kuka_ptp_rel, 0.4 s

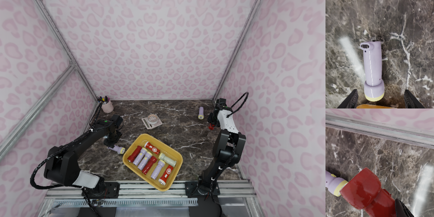R joints -18 103 85 -53 5 15, 394 -446 129, 27 -18 -95, -55 -84 0, 36. L joints -18 87 62 -63 -11 -85, 260 259 97, 8 16 -98, 93 -37 1, 61. Camera -98 -65 898, 63 -1 -77, -1 -100 0

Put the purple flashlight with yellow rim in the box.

R: PTP_REL {A1 0.06, A2 0.06, A3 0.07, A4 -0.02, A5 0.02, A6 0.06}
R: GRIP(0.1)
L: PTP_REL {A1 -0.01, A2 -0.05, A3 -0.06, A4 0.03, A5 0.02, A6 0.01}
L: GRIP(62.5)
